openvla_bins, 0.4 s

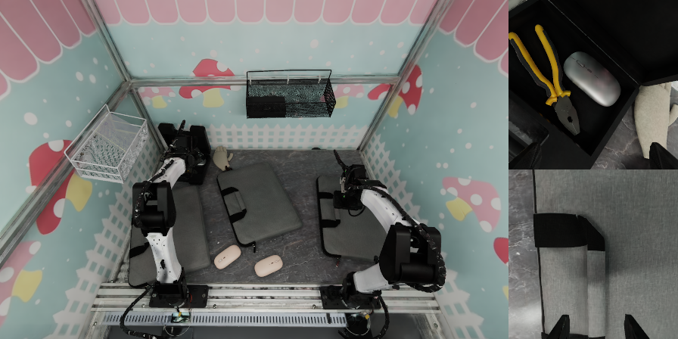R 366 147 889, 5 36 93, 99 10 -8, 42. L -301 -41 1011, -14 -3 99, 81 -58 9, 83. Camera 883, 0 -63 -77

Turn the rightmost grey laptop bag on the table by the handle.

128 128 128 128 128 128 115 130 125 113 150 140 227 250
